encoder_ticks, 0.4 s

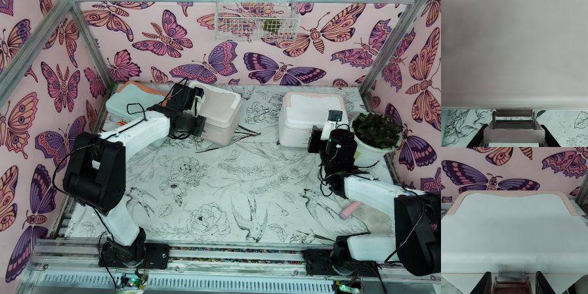R joints 10 75 25 32 14 3, 382 -270 160, 95 -5 -30, -5 -100 1, 42. L joints -21 96 68 -24 -1 0, 413 146 131, 57 -21 -80, -36 -93 0, 42. Camera -161 37 842, 56 3 -83, 4 -100 -1
2166,2897,2335,2410,2204,2085,42,1805,3144,2823,1770,2041,2052,42

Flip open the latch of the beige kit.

2167,2897,2336,2408,2207,2089,42,1805,3134,2822,1769,2037,2048,0
